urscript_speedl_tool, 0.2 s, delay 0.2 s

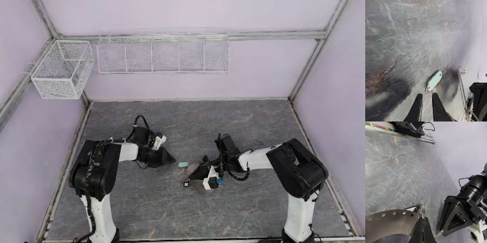R 37 798 375, -91 32 -27, -42 -75 51, 2. L -51 840 470, 75 65 15, 66 -74 -13, 12. Camera 871, 0 77 64, 100 0 0

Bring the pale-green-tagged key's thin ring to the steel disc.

speedl(in_tool([-0.001, 0.002, 0.000, 0.00, 0.00, 0.00]), a=5) # right
rq_move(255) # right
speedl(in_tool([-0.001, 0.001, 0.000, -0.02, -0.01, 0.00]), a=5) # left
rq_move(220) # left
